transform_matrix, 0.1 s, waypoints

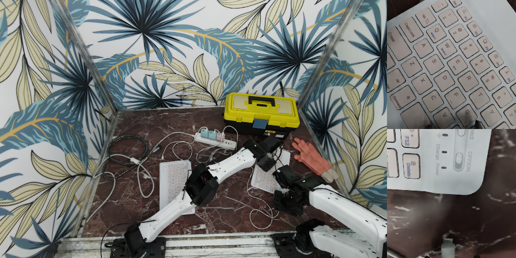R 125 -265 21, 4 -2 -100, -36 -93 0, 31. L 338 -259 21, 26 -48 -84, -85 -53 3, 34. Camera -91 76 832, 63 1 -78, -2 -100 -3
right matrix: 0.930 -0.365 0.040 0.125 -0.364 -0.931 -0.020 -0.265 0.045 0.004 -0.999 0.021; gripper: 0.031
left matrix: 0.459 -0.849 0.263 0.338 -0.703 -0.528 -0.476 -0.259 0.543 0.033 -0.839 0.021; gripper: 0.034

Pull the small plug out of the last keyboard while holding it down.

right matrix: 0.928 -0.368 0.064 0.135 -0.367 -0.930 -0.032 -0.275 0.071 0.006 -0.997 0.037; gripper: 0.035
left matrix: 0.561 -0.793 0.238 0.345 -0.620 -0.593 -0.514 -0.249 0.548 0.141 -0.824 0.056; gripper: 0.042
